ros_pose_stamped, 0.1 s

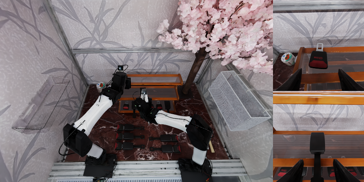R 388 36 199, 94 4 -35, 4 -100 1, 62. L 438 183 335, 91 2 -42, 2 -100 -1, 70. Camera -125 51 905, 63 5 -77, 6 -100 -1
right_pose: {position: {x: 0.3877, y: 0.0361, z: 0.1993}, orientation: {x: -0.821, y: -0.021, z: -0.570, w: 0.008}}
right_gripper: {position: 0.0616}
left_pose: {position: {x: 0.4377, y: 0.1834, z: 0.3350}, orientation: {x: -0.844, y: -0.007, z: -0.536, w: 0.008}}
left_gripper: {position: 0.0702}

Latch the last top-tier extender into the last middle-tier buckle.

right_pose: {position: {x: 0.3964, y: 0.0393, z: 0.1977}, orientation: {x: -0.817, y: -0.021, z: -0.575, w: 0.020}}
right_gripper: {position: 0.0618}
left_pose: {position: {x: 0.4471, y: 0.1826, z: 0.3330}, orientation: {x: -0.840, y: -0.008, z: -0.542, w: 0.005}}
left_gripper: {position: 0.0711}
